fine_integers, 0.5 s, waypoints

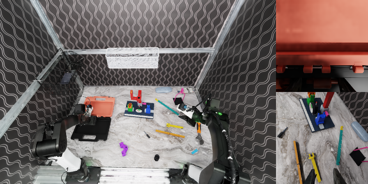R 298 -287 224, 52 54 -66, 84 -47 27, 29. L 355 359 22, 43 0 -90, -1 -100 0, 60. Camera -82 -44 870, 66 4 -75, 3 -100 -3
29822,-28697,22365,-22528,-15053,-11999,2888,35474,35942,2231,-30628,110,-6931,6021

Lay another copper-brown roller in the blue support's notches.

29804,-28675,22380,-22539,-15040,-11983,2844,35486,35842,2151,-30626,100,-6951,1748
